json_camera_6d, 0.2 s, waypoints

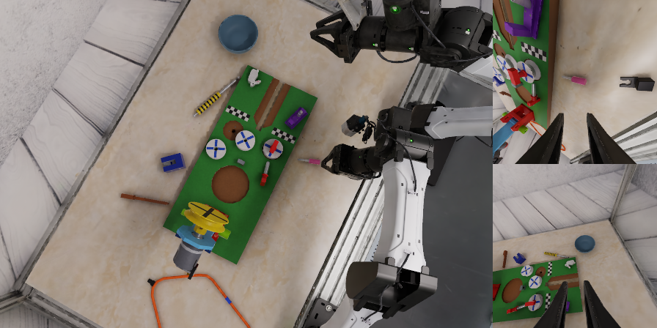R 150 -274 607, -73 -31 60, 55 -79 26, 24. L 218 4 763, -41 10 90, 89 23 38, 31. Camera 845, 0 -13 -99
{"right": {"position": [0.150, -0.274, 0.607], "rotation": [-0.395, -0.527, -0.752, 0.552, -0.791, 0.264], "gripper": 0.024}, "left": {"position": [0.218, 0.004, 0.763], "rotation": [0.168, -0.968, 0.186, 0.894, 0.229, 0.385], "gripper": 0.031}}

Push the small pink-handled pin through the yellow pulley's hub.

{"right": {"position": [0.151, -0.274, 0.606], "rotation": [-0.391, -0.527, -0.754, 0.554, -0.789, 0.265], "gripper": 0.024}, "left": {"position": [0.218, -0.001, 0.764], "rotation": [0.392, -0.884, 0.254, 0.854, 0.452, 0.256], "gripper": 0.032}}
